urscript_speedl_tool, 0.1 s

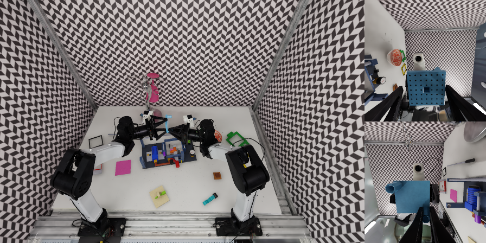R -61 665 485, -97 1 23, 1 100 1, 14. L -88 645 503, 95 1 32, 1 -100 -2, 80. Camera 880, -1 77 63, 100 1 0

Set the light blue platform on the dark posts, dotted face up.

speedl(in_tool([0.000, 0.000, 0.000, 0.00, 0.00, 0.00]), a=5) # right
rq_move(255) # right
speedl(in_tool([0.000, 0.000, 0.000, 0.00, 0.00, 0.00]), a=5) # left
rq_move(26) # left
